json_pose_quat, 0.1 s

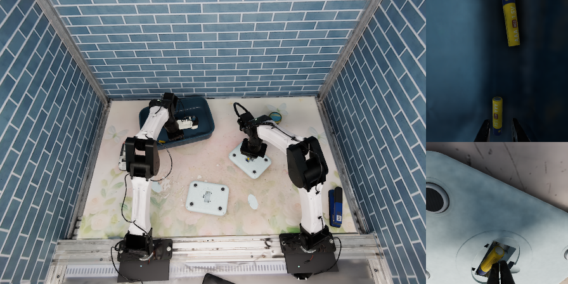R 367 -140 29, -3 -1 -100, -38 -92 2, 0. L 486 190 35, 3 -20 -98, -96 -26 3, 18. Camera -112 43 980, 51 -1 -86, -4 -100 -1
{"right": {"position": [0.367, -0.140, 0.029], "rotation": [0.009, 0.981, -0.194, -0.015], "gripper": 0.000}, "left": {"position": [0.486, 0.190, 0.035], "rotation": [0.071, 0.792, -0.602, 0.070], "gripper": 0.018}}

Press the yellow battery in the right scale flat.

{"right": {"position": [0.376, -0.139, 0.018], "rotation": [-0.002, 0.980, -0.198, 0.000]}, "left": {"position": [0.490, 0.186, 0.026], "rotation": [0.063, 0.788, -0.607, 0.080], "gripper": 0.017}}
